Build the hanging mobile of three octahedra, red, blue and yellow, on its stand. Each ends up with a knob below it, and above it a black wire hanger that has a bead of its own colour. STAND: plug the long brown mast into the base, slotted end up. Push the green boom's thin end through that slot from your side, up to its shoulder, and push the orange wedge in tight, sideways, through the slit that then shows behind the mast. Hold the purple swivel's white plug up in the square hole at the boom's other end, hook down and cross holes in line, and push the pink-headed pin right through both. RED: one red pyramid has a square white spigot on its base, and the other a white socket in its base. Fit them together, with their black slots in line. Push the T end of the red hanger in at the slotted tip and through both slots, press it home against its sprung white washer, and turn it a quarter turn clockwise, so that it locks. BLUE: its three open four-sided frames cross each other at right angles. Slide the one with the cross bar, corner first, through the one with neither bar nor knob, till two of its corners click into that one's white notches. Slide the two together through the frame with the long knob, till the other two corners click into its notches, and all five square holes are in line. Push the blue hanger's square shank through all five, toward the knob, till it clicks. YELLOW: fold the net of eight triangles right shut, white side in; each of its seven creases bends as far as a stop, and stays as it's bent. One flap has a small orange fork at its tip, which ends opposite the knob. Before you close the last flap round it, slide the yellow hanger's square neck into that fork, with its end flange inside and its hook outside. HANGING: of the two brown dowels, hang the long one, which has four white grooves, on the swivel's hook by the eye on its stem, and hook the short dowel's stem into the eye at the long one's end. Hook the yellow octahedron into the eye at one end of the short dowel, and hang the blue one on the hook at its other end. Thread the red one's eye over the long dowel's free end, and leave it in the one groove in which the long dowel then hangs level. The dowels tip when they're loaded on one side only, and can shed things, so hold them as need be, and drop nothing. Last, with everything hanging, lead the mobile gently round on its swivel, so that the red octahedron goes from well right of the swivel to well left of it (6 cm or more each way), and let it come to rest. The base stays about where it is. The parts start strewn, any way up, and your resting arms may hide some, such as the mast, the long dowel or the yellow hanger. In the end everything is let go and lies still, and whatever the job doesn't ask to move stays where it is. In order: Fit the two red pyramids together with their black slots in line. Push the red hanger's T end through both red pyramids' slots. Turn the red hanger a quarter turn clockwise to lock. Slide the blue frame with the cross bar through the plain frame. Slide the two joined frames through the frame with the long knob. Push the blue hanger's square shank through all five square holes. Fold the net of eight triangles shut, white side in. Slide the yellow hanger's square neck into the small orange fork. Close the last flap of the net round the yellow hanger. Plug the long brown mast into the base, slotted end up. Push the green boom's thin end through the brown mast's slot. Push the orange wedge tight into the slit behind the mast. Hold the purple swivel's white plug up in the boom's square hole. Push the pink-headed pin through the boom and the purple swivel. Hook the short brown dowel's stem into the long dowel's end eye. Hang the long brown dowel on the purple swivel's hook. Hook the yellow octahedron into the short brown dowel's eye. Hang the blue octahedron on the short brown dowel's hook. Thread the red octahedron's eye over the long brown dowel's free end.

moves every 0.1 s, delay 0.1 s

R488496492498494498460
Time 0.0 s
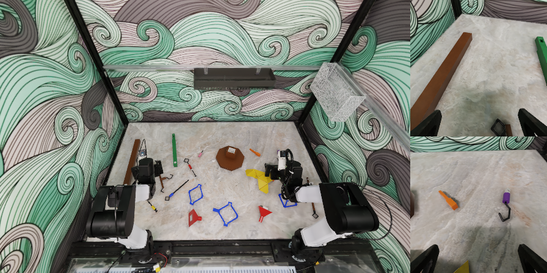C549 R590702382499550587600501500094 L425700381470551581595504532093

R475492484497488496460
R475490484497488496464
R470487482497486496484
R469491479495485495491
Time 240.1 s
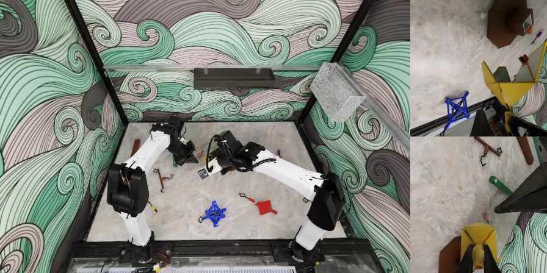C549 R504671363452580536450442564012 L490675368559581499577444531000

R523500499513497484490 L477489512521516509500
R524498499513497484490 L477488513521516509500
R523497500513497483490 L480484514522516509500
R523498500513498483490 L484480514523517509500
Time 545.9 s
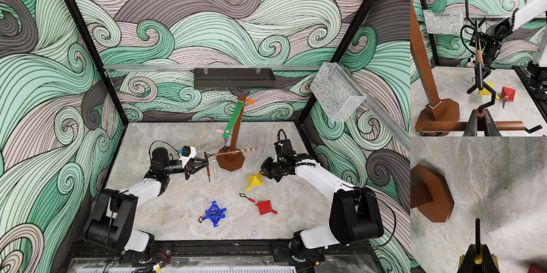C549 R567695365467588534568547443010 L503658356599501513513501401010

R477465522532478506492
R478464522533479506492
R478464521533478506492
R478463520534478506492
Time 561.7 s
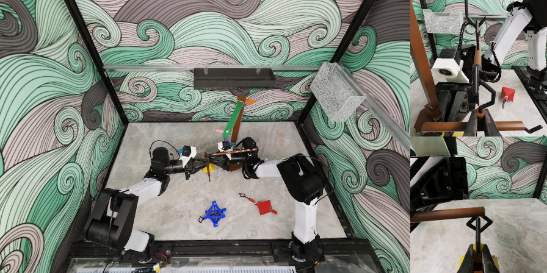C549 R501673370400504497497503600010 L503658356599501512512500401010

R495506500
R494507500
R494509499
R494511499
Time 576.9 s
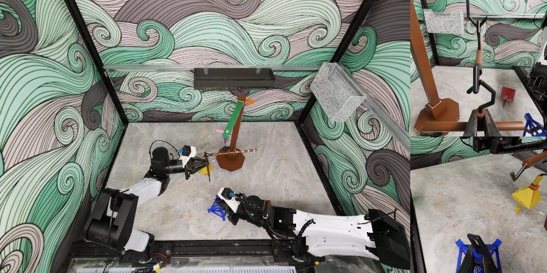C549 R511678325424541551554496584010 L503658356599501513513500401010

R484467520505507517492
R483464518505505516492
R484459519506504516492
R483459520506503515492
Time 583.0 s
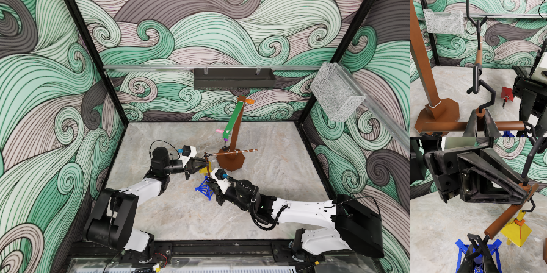C549 R501671342423525558561501580010 L503658356599501513513500401010

R504510498
R505510497
R504510498
R503507498
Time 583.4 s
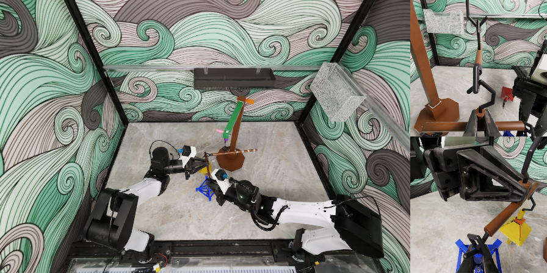C549 R501672342423525558560501580010 L503658356599501512512500401010

R501502499
hold
hold
R501501500500500499523
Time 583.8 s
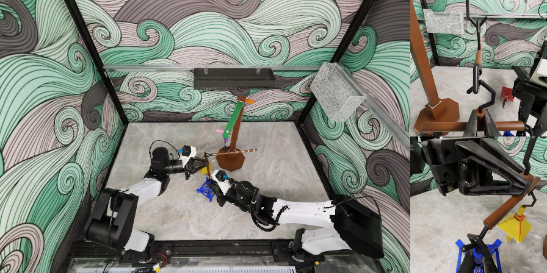C549 R502673342423526558560501580010 L503658356599501512512500401010

R501501500500500499523
R501501500500500499518
R501501500
hold
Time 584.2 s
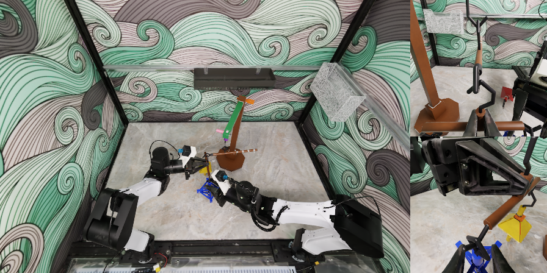C549 R502673342423526558560501580031 L503658356599501512512500401010

R501500500
hold
R500501500
R505499495 L500499500
R509497491500500500500 L500499500
R515496487 L500499500
R518496486 L500499500
R521499484498500498500
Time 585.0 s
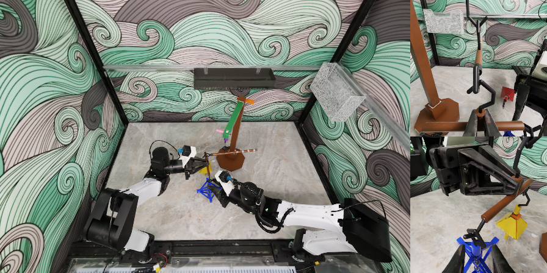C549 R505671340423524558560501580031 L503658356599501512512500401010

R522501483497499497500
R526510486494497491500 L500498500
R529518491491495486500 L500497500
R532528494488493480500 L499497500
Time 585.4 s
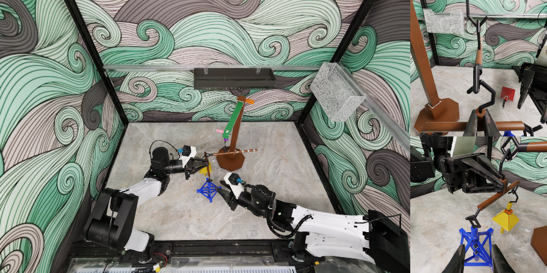C549 R513667336422525558560501580031 L503658356599501512512499401010

R534533495485491476500 L498496501
R532533492484488474500 L498494501
R531528489484487475500 L499493500
R531527487483486476500 L499492500
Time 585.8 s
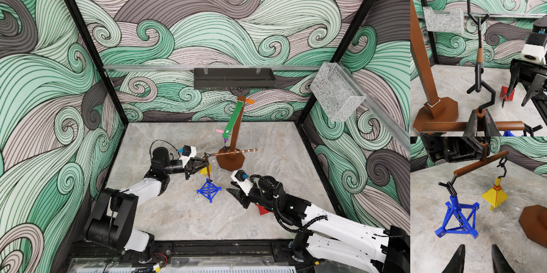C549 R525674338428546551557499582031 L503659356599502512512498401010

R533528485482485476500 L499491500
R534527484482485476500 L499491500
R535528483482484476500 L499490500503500499491
R535528481481484476500 L499491500503500499491
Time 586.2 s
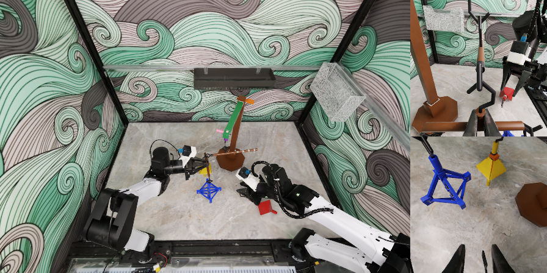C549 R536680338437567538550498586031 L503659356599502512512497401010

R534525481482485478500 L499491500
R524519482485488484500 L499493501
R521515482487489486500 L500495501
R518512484488490488500 L500498500
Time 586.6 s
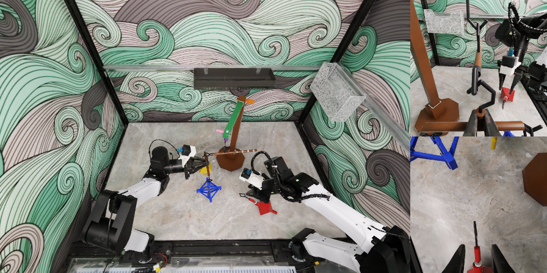C549 R546686337449582524542500591031 L503657356599501513513500401010

R518510487489492489500
R516509488489493491500
R514508488490494492500
R509505489492495494500
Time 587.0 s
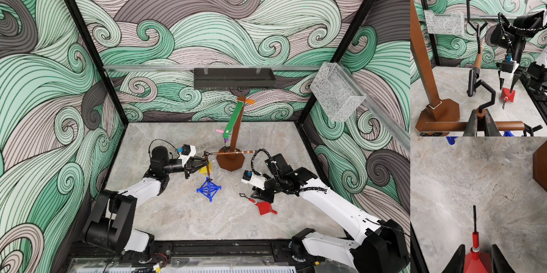C549 R550688336455588515537503593031 L503656356599501513513500401010

R508504490492496494500
R509504491492497494500
R511505492492497493500
R512506491492497493500
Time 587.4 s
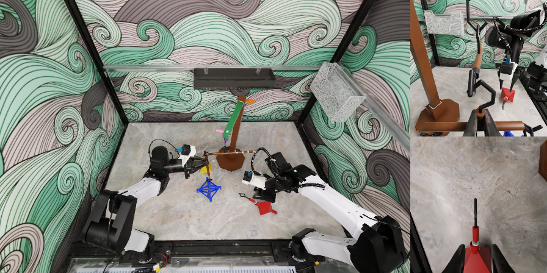C549 R552689336458590511534504594031 L503656356599501513513500401010

R510505491493498494500
R507504491493498495500
R505502492494499496500
R504502492494499497500
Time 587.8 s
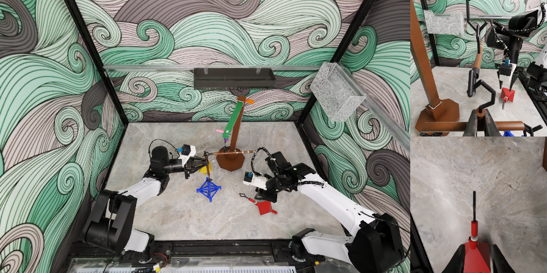C549 R554690335461592509533505594031 L503656356599501513513500401010

R503501492494500498500
R503501492494500498500
R503501493495500498500
R502501495496500499500
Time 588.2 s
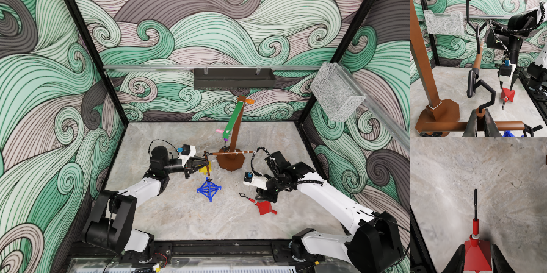C549 R555690334463593506532506594031 L503656356599501513513500401010

R501501496
hold
hold
hold
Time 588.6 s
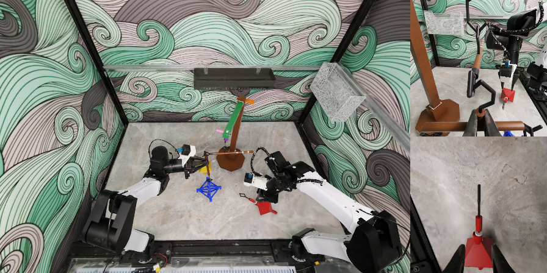C549 R555691333464593504533509594031 L503656356599501513513500401010

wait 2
L500500502
L499500503
L499502504
L499504505
L499506505
L499508505
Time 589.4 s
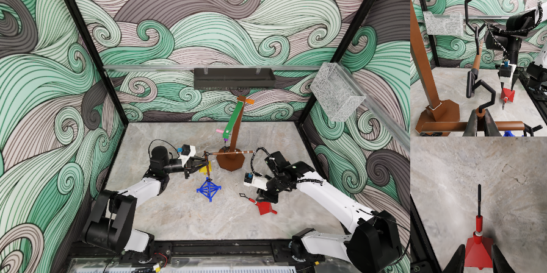C549 R555691333464593504533509594031 L503656356599501512512501401010

L500509505
L500509505
L499508505
L499508504
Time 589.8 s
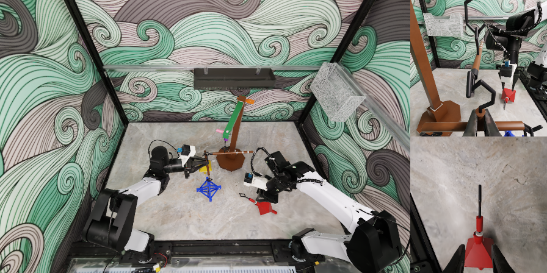C549 R555691333463593503532509594031 L503656356599500512512502401010

L499508504
L499508504
L499507504
L500505502
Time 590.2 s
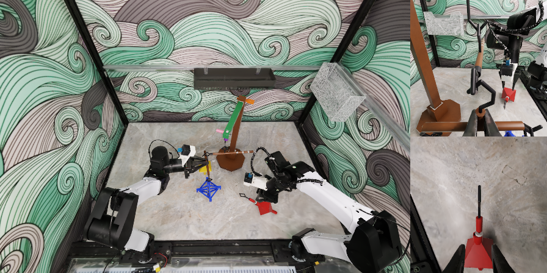C549 R555690333463593504532509594031 L503657357599501512512501401010

L500502501
hold
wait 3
R496511500
R493519501
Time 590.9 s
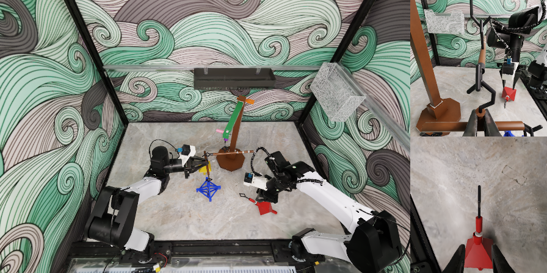C549 R555690333463593504532509594032 L502658357599501512512500401010

R493524500
R494526499
R495522500
R495519501
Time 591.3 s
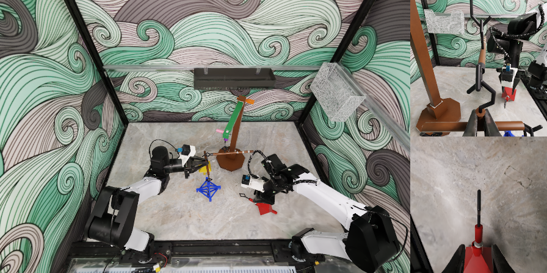C549 R553696334463593504532509594032 L502658357599501512512500401010

R496517500500502499500
R497515500
R499512499
R500513499
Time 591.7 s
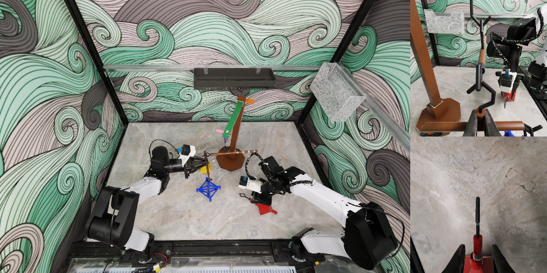C549 R551699334462592505533509594032 L502658357599501512512500401010

R500514498
R500516497
R501514497
R502511497
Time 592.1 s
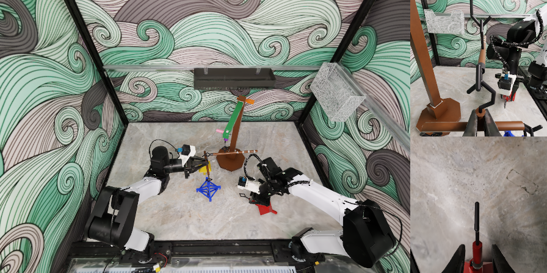C549 R550701335461592505533509594032 L502658357599501512512500401010

R503508498
R504508497499501497500
R504508496499501497500
R504508496499501497500
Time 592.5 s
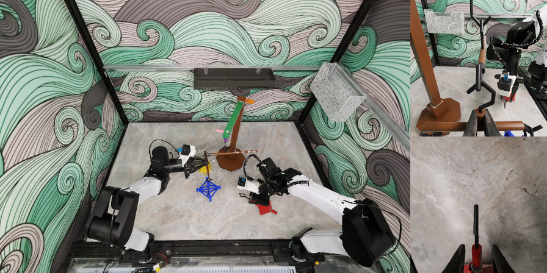C549 R550702335461592505533509594032 L502658357599501512512500401010

R504507497
R503504499
R502502500
hold
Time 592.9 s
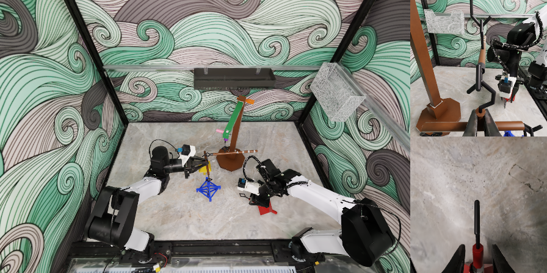C549 R551703334463593505534509594032 L502658357599501512512500401010

hold
hold
hold
R500500500500499500469
R500500499500499500469
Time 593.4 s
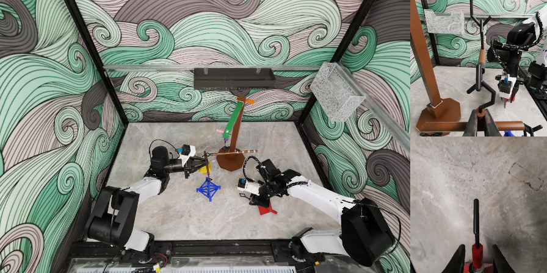C549 R551703334464593505534508594022 L502658357599501512512500401010

R500500499500499500488
R500500499500500500492
R500500500500500500492
R500500499500500500492
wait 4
R500489500
R500478500
R499469501502502501492
